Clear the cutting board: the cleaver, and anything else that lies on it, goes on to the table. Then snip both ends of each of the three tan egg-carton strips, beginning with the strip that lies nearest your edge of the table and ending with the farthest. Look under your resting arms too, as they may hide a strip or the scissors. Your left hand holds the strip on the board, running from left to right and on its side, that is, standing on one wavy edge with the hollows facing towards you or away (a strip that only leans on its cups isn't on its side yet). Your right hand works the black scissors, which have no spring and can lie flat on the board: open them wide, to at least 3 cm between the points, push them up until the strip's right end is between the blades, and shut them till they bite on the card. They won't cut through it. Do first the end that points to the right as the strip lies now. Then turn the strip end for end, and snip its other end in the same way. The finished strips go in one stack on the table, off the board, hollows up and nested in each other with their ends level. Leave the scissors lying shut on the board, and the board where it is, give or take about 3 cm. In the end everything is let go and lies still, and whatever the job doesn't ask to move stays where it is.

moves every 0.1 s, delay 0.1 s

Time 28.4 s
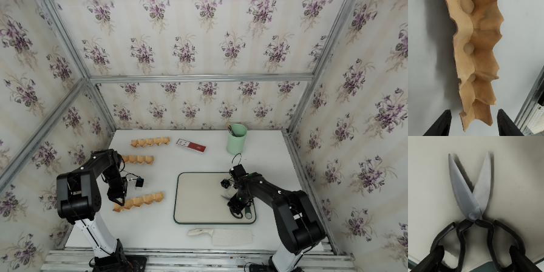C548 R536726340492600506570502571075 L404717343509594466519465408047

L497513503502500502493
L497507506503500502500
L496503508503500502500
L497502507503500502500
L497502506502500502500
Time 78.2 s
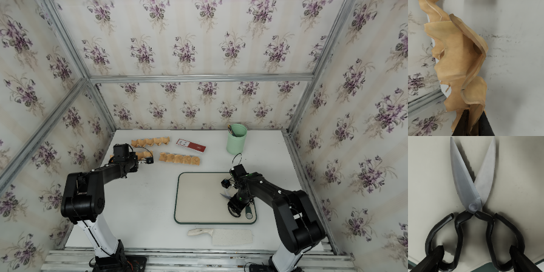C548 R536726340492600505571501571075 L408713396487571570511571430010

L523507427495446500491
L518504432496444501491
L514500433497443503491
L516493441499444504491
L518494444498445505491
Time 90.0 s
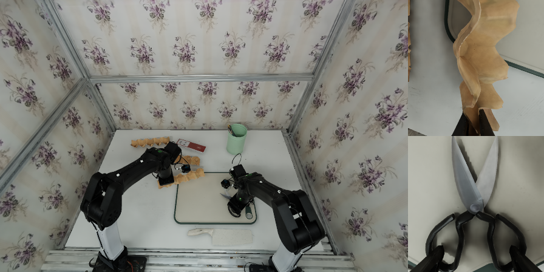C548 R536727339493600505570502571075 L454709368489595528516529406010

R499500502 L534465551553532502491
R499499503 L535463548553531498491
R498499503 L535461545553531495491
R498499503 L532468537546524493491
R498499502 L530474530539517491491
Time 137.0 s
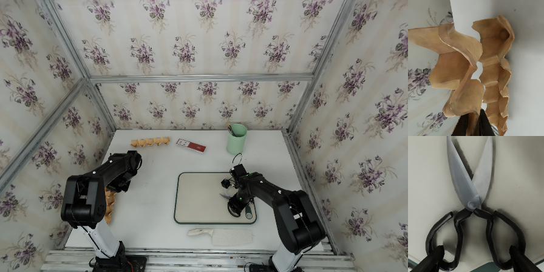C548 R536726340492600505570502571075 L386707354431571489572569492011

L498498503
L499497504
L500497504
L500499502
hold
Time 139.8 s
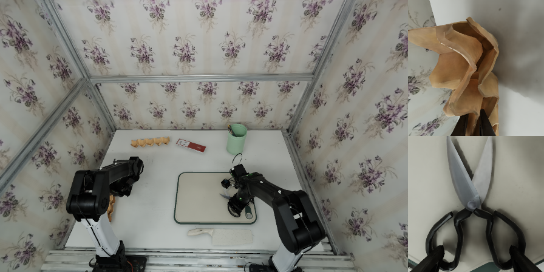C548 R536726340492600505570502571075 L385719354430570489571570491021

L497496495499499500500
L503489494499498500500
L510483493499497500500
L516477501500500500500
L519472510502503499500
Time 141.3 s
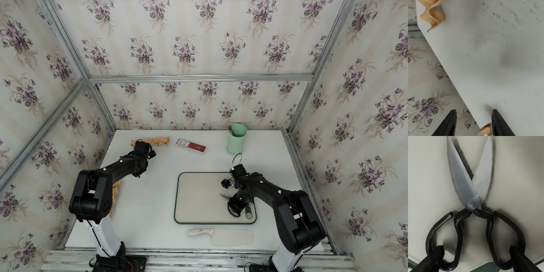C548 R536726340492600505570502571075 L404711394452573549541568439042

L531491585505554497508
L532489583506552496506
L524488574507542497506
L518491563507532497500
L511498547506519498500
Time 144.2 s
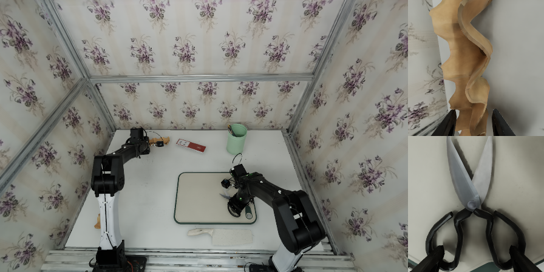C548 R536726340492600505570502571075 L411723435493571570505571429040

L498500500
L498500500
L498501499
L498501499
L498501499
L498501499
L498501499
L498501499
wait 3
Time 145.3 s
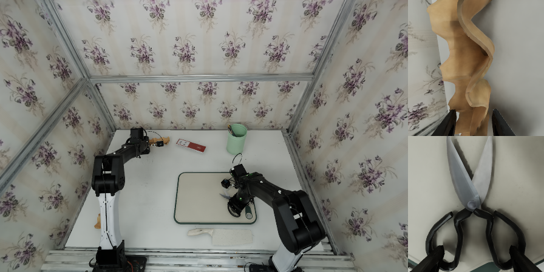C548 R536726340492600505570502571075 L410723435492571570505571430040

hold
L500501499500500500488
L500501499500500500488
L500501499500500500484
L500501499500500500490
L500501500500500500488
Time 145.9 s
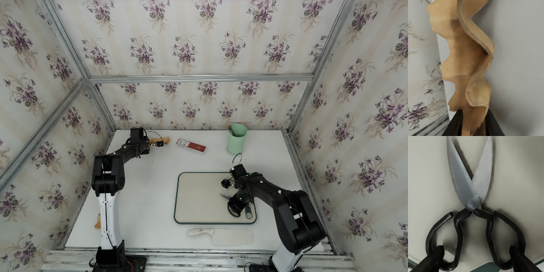C548 R536726340492600505570502571075 L410723435492571570505571430020

L500501500500500500493
L500501500500500500492
L500501500500500500495
L500501500500500500489
L500501500500500500490
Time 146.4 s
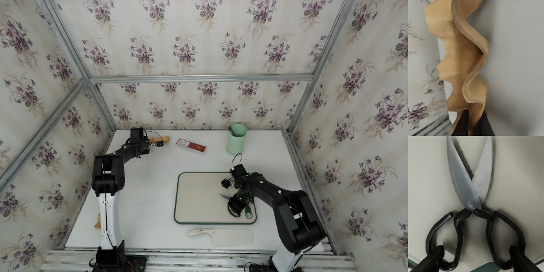C548 R536726340492600505570502571075 L410723435492571570505571430010

L500501500500500500491
L500501500500500500491
L500502500500500500491
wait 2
L500502499
L500502499
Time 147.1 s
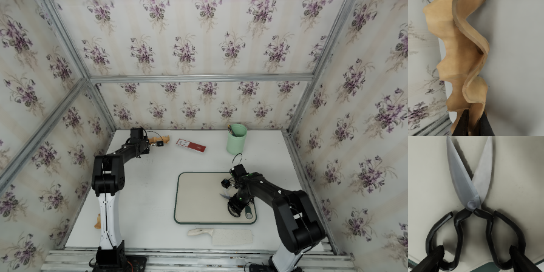C548 R536726340492600505570502571075 L410723435492570570506571430010

L500502499
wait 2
L499494496497499500491
L497487493495497500491
L497473487497491500491
L497458482499485500491
L508455461501475500491
L519453445504468500491
L532461432504465500491
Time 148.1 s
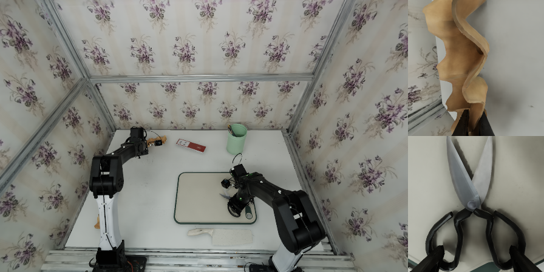C548 R536726340492600505570502571075 L410718425477574564520568429010

L534469428504463500491
L527478425503461500491
L521483421502460501491
L519483419502460502491
L519482417503460502491
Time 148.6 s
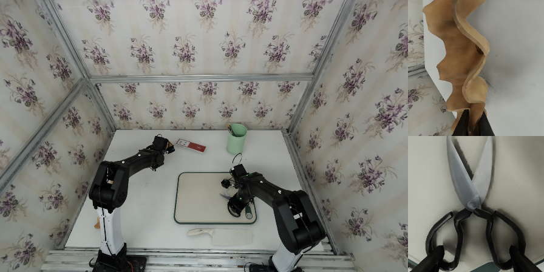C548 R536726340492600505570502571075 L428715399455574550545567441010

L520483416503460502491
L523484417503461502491
L525486426503463501491
L527495431502465501491
L519510449501475502491
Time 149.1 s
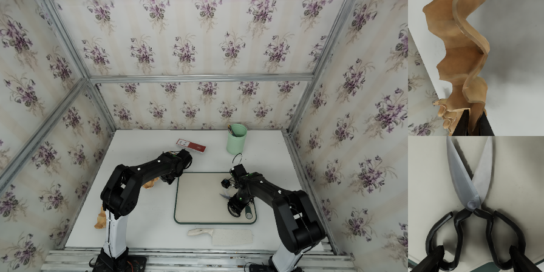C548 R536726340492600505570502571075 L444715374441575531567567467010

L514519465500484502491
L503517480499492503491
L495514488497497505491
L494505491497500505491
L495501493497501504491
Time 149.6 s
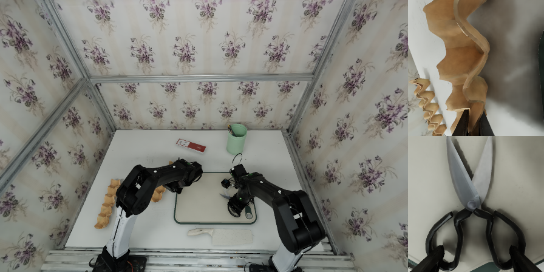C548 R536726340492600505570502571075 L448722367437574524570567475010

L496500493497501504491
L496500493497501503491
L496500493497501503491
L496500493497501503491
L497500494497500503491
L498499495
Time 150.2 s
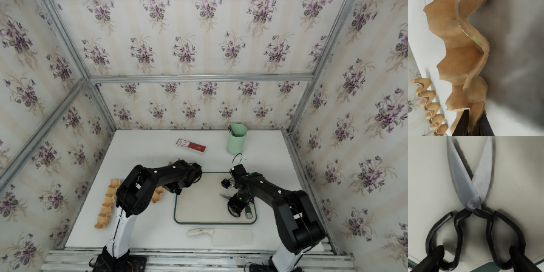C548 R536726340492600505570502571075 L447723366436573524568568474010

L499499496
L499499497
L499499497
L498498498498500501515
L498498498498501501515
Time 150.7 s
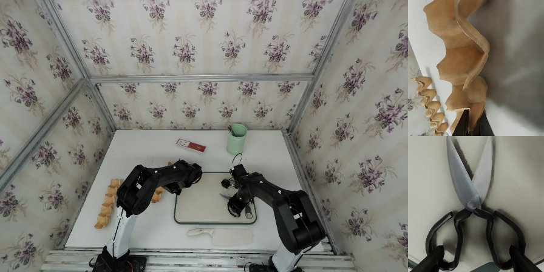C548 R536726340492600505570502571075 L447723366435572523568569475011

L498497498498501501529
L498494500499501501517
L499490497499500501509
L500485494498500502500
L510474494498501500500
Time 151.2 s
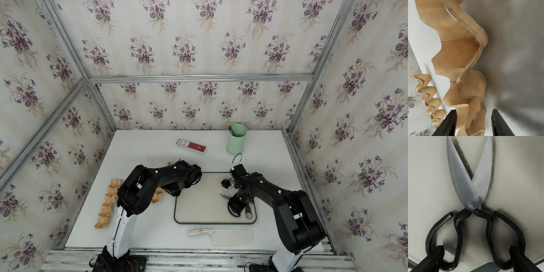C548 R536726340492600505570502571075 L446723363433572518567569472039

L519463496499501497500
L521460500497504486500
L516461502494505476500
L503465501491506463500
L496467504490506453500
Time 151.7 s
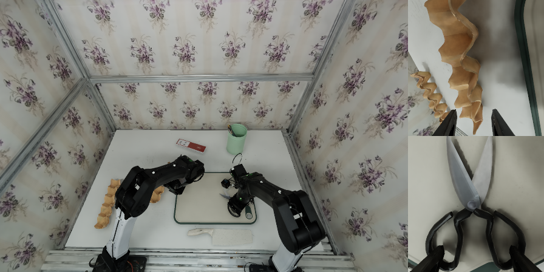C548 R536726340492600505570502571075 L451713362447584513576554465039

L490475501489506449506
L493482500488508448506
L495487496488509448506
L496487494489509448500
L495484495491508447500
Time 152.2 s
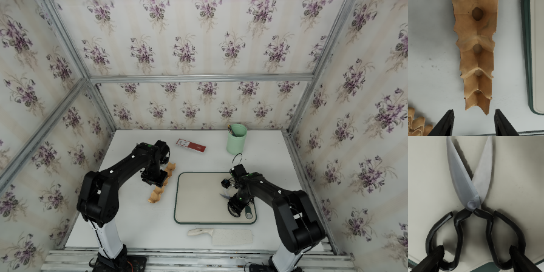C548 R536726340492600505570502571075 L439708360502599490594494466047

L494481495493508447500
L491486497494506449505
L489493499494505451505
L493502505497502460500
L496506509501500469500
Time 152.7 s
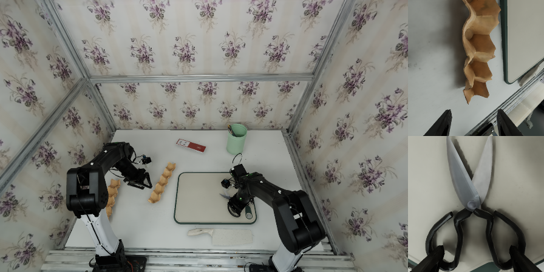C548 R536726340492600505570502571075 L428710358556579475576439477052

L506506506504501481500
L513507502505502490500
L512502502506502495500
L509500503506502497500
L505496507507501497500
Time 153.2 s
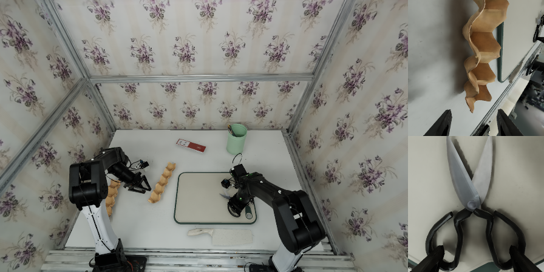C548 R536726340492600505570502571075 L429714357566570472567429480052

L503495507507501498500
L503495507507501498500
L503495507507501498500
L503495506506501498500
L502495504505501498500
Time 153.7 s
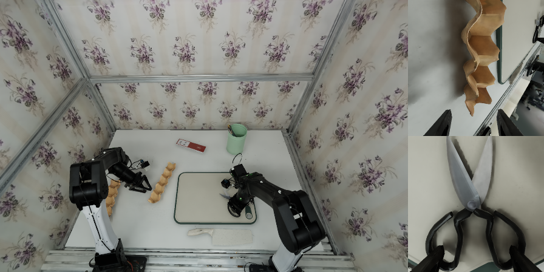C548 R536726340492600505570502571075 L429714358567570474566428478052

L501495502504500499500
L500496501
L500496500
L500498500
L500500500
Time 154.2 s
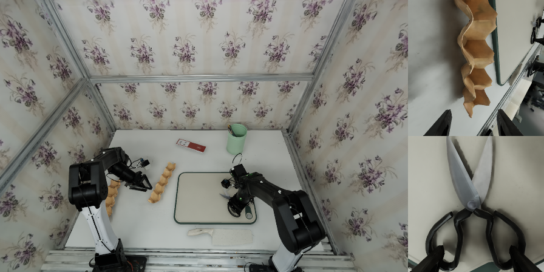C548 R536726340492600505570502571075 L430713359567570477565429475052

hold
hold
L504506503501498501500
L509512507502496501500
L515517505502497501500
L519519503502498501500
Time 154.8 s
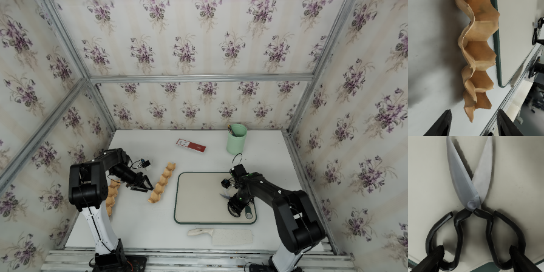C548 R536726340492600505570502571075 L432716358567570478566429475052

L516518498501499500488
L512515495499500500488
L505509499499499500493
L502505502
L500503503
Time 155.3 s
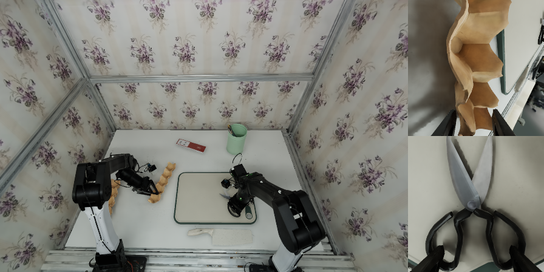C548 R536726340492600505570502571075 L437721356567570476565429474040

L500503502
L500502501
L500502501
L500502500
L500502500
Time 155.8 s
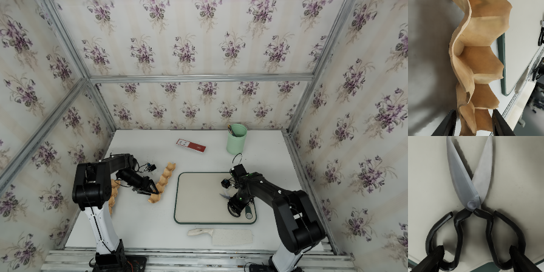C548 R536726340492600505570502571075 L437721357567570477566429475040

L500502500
L500502500
L500502500
L500502500
hold
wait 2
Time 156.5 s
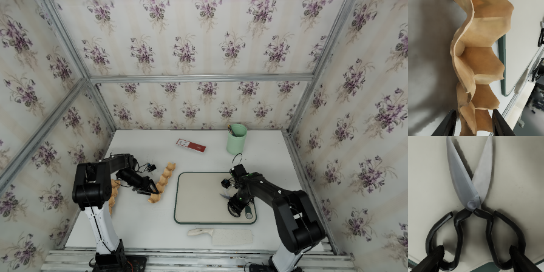C548 R536726340492600505570502571075 L437721357567570477566429476040

hold
hold
hold
L500500501501500500488
L500500501501500500488
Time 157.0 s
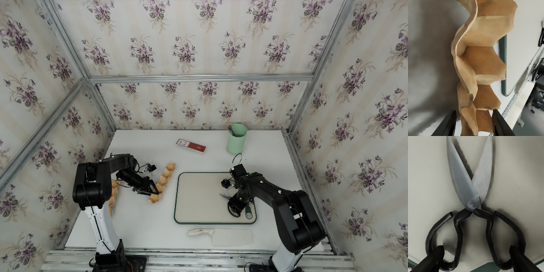C548 R536726340492600505570502571075 L437721357567570477566429476035

L500500500501500500484
L500500500500500500490
L500500499500500500488
L500500499500500500493
L500500499500500500492
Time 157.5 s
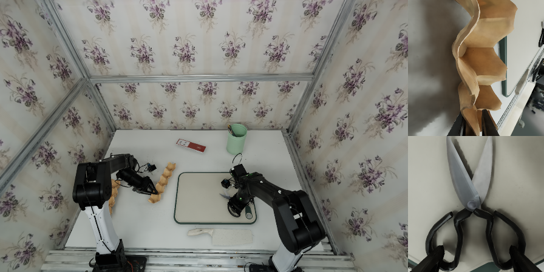C548 R536726340492600505570502571075 L437721357567570477566429475012

hold
L500500499500500500489
L500500499500500500489
L500500499500500500490
L500500498500500500490
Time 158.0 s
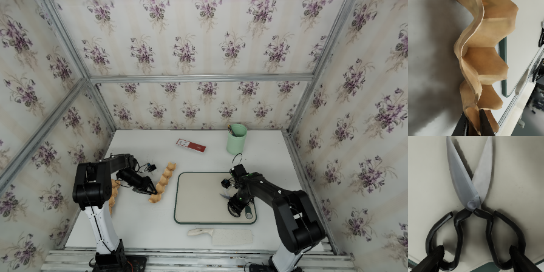C548 R536726340492600505570502571075 L437722357567570477566429475010

L500500498500500500490
hold
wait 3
L498488494497501502491
L497477489494501503491
L496468491496506510491
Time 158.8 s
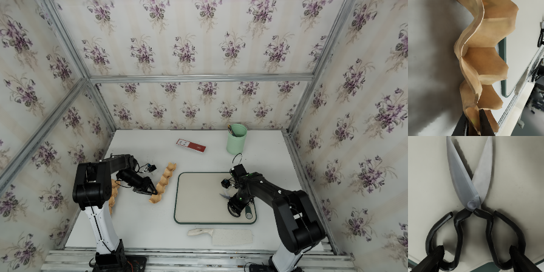C548 R536726340492600505570502571075 L437721355568570476566428477010

L495462498500511516491
L499467511509520524491
L502475517514527530491
L504484522519531532491
L504487526523532532491
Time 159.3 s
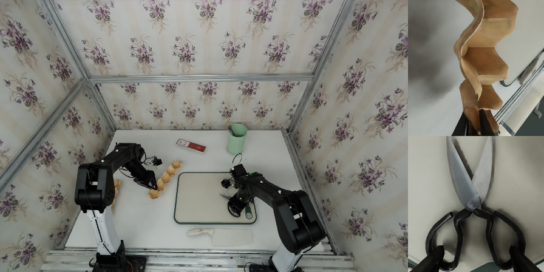C548 R536726340492600505570502571075 L441710359540587471572451451010

R499501500 L504489530527532531491
L505488535531532529491
L509486541535532526491
L512482546539532523491
R499501500 L515479549542532519491
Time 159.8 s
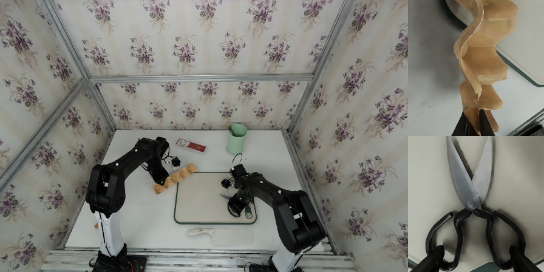C548 R536726340492600505570502571075 L449709365500600493551494414010

R498501500 L518479547543532517491
R498501501 L520478546545532513491
R498501501 L525475548547532510491
R498501501 L530471549549533505491
L535467550551533501491
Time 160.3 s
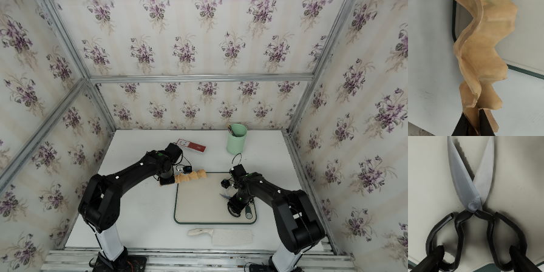C548 R536727340492600505570502571075 L456709370492592537508538408010

R498500501 L535467546551533497491
R499500502 L536466543551532494491
R499500502 L533473536543525492491
L533477529537519491491
R499500501 L535484521526510491491
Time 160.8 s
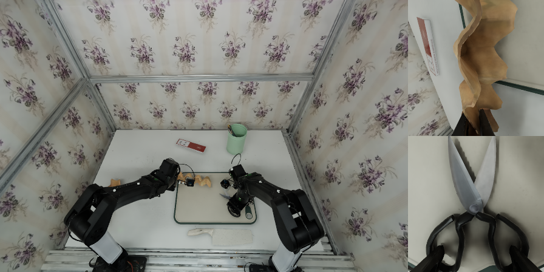C548 R536727340492600505570502571075 L462713375512571569478570432010

R498499502 L536495513517504493491
R498499502 L529499511511502495491
R498500501 L517500510508500496491
L507497512507498495491
L504496513507497495491
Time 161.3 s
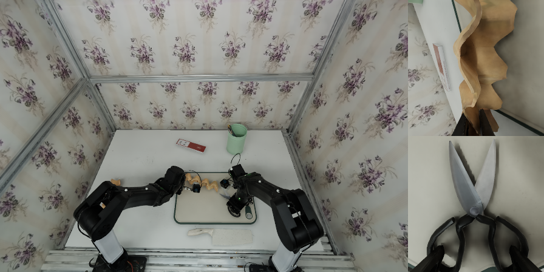C548 R535727340492600505570502571075 L471716374520565573475576440010

R500501500 L503501511506497496491
L501505509504497497491
L501503509504498498491
L500501508503498498491
L499500507503498499491
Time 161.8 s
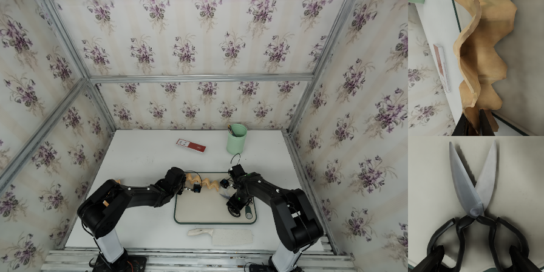C548 R535727340492600505570502571075 L471718375521564574476577441010

L499500507503498499491
L499500507503498499491
L499500507503498499491
L499500506503498500491
L498499505
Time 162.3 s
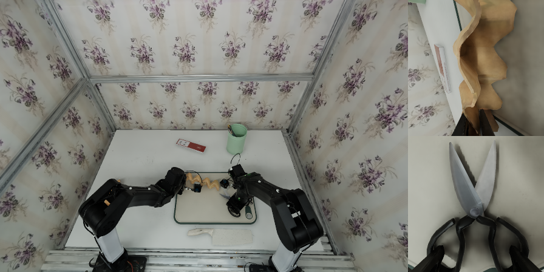C548 R535727340492600505570502571075 L472718376521562575478578442010

L498499503
L498499502
L498499501
hold
hold
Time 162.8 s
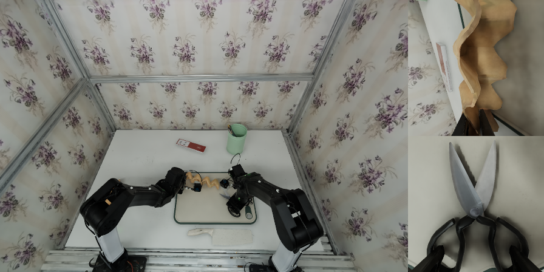C548 R535727340492600505570502571075 L471718376520561576478579443010

hold
R498501501
R497503502
R495505504
R494504506
R493504506
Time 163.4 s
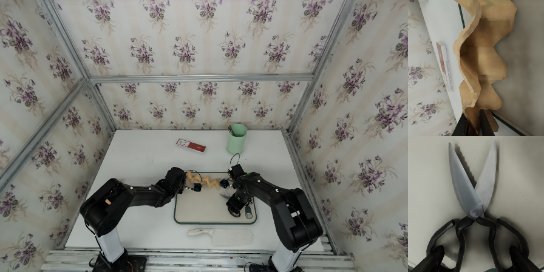C548 R534727341493600505570502571075 L471718376520561576478579443010

R491503507
R491505507
R490505508
R489504509501500501500
R487502511502500502500
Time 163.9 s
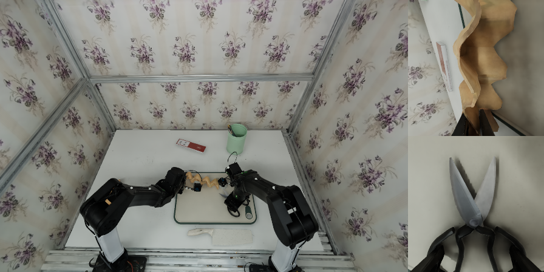C548 R533727343493600504570502571075 L471718376520561576478579443010

R486501513502500503500
R485501514503500503500
R485501514503500503500
R486501512503500503500
R487501511503500503500
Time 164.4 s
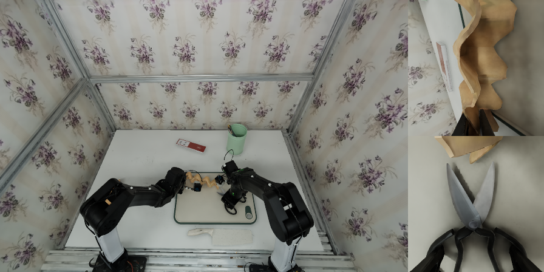C548 R529727346492600506570501571075 L471718376520561577478579443010

R488502511502500503500
R488502511502500503500
R487502511502500504500
R489501508502500503500
R491501506502500503500
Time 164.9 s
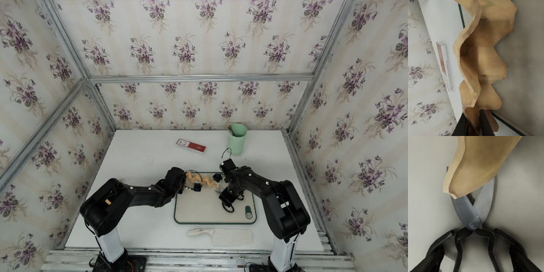C548 R526727349491599507570501571075 L471718376520561577478579443010

R493502505
R494503504
R494504504
R500500500500500500500
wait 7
R500500500500500500486
R500499500500500500486
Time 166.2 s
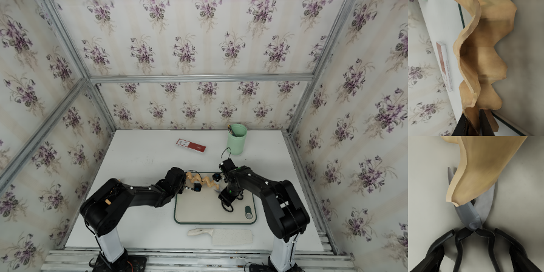C548 R526727349490599508570501571068 L471718376520561576478579443010

R500499500500500500488
R500499500500500500495
R500499500500500500476
R500499500500500500479
R500499500500500500489
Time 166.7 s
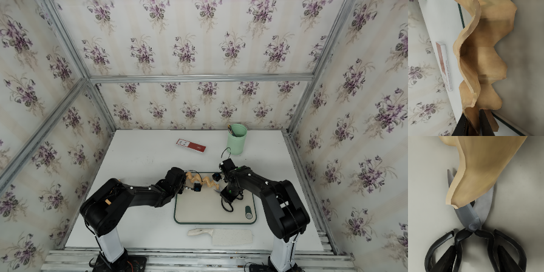C548 R526727350490599509570501571036 L471718376520561576478579442010

hold
hold
hold
R500499500500500500481
R500499500500500500481
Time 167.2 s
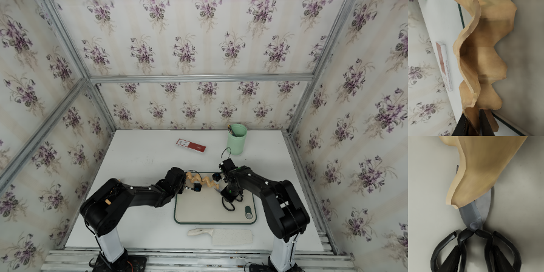C548 R526727350490599508570501571028 L471718376520561576478579442010

R500499500500500500489
R500500500500499500491
R500500501501498500491
R500500501501498500491
hold
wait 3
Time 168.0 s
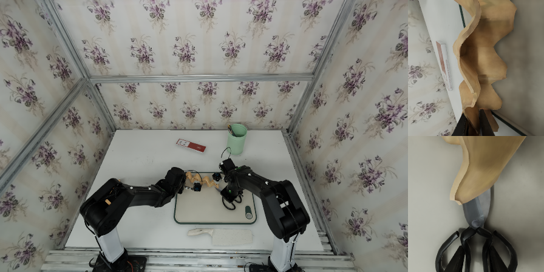C548 R525727349489599508571502570027 L471718376519561577478579442010

hold
hold
R501500499500500500514
R501500499500500500513
R501500499500501500526 L502501499499502500491
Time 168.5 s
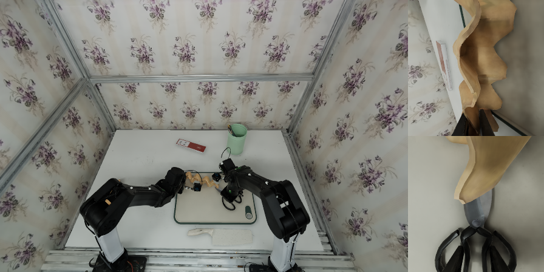C548 R525727350489599508569501573038 L471718376519561577478579442010

R501499498499502500517 L503501498499503500491
R500499498499503500510 L490500500498505501491
R500499499 L477498502498506502491
R501500499 L459495502495502503491
R501502498 L449491501493498504491
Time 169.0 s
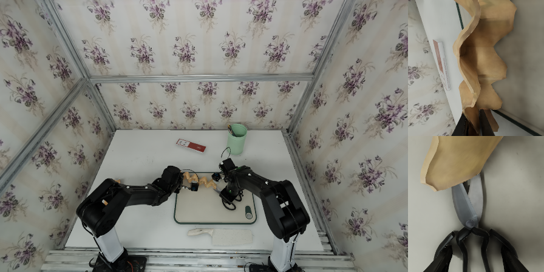C548 R526727350490599509568501573055 L464718377521565574476576440010

R504503495498502500500 L450489490485487505491
R506504492497502499500 L455488480479479506491
R508504490496502498500 L470486471472472504491
R509504487495502498500 L477484468469466502491
R510504486495502498506 L484485465467463498491
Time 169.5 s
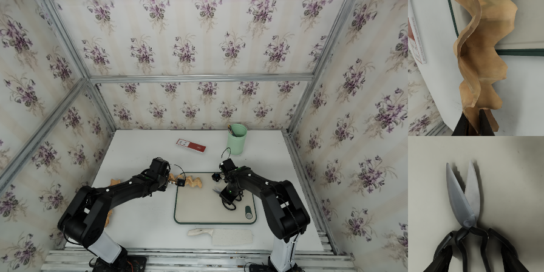C548 R526727350489599509568501573055 L448713372499583555487555417010

R511503486496501498506 L488489462465463495491
R513503485496501498510 L490499461463463492491
R514503484496501498507 L492503461463463490491
R514503484496501498510 L492502464464462486491
R514503484497501499507 L495500468466462484491
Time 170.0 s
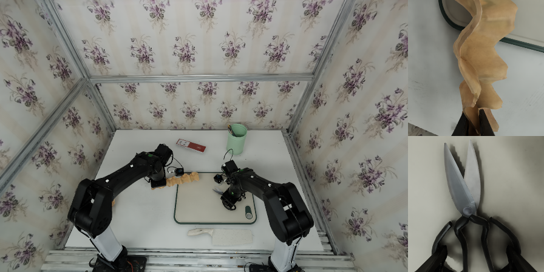C548 R529727347490599508569501573070 L444708363491599513527515405010

R514503484497501499511 L498499471468463480491
R513503484497500499507 L501498474470464477491
R513503485497500498509 L502499477473465474491
R513503485497500498505 L503498481476466471491
R514503484496500498500 L503501485479467469491
